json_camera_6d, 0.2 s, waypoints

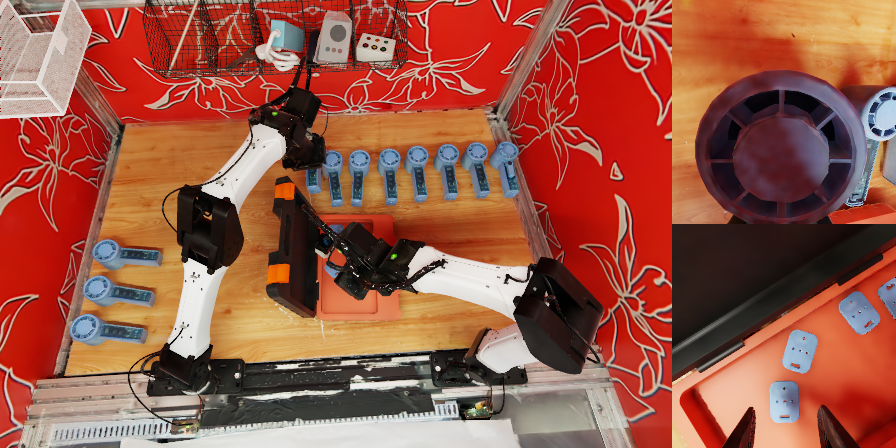R 22 118 870, -38 22 90, 53 -75 40, 42. L -57 -153 968, 22 15 96, 97 -11 -20, 30. Camera 888, 0 -47 -88
{"right": {"position": [0.022, 0.118, 0.870], "rotation": [-0.762, -0.626, -0.168, 0.526, -0.748, 0.405], "gripper": 0.042}, "left": {"position": [-0.057, -0.153, 0.968], "rotation": [-0.075, -0.982, 0.171, 0.973, -0.110, -0.203], "gripper": 0.030}}

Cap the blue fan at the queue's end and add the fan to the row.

{"right": {"position": [0.027, 0.126, 0.876], "rotation": [-0.782, -0.607, -0.139, 0.516, -0.757, 0.401], "gripper": 0.042}, "left": {"position": [-0.085, -0.152, 0.982], "rotation": [-0.075, -0.985, 0.155, 0.991, -0.091, -0.094], "gripper": 0.000}}
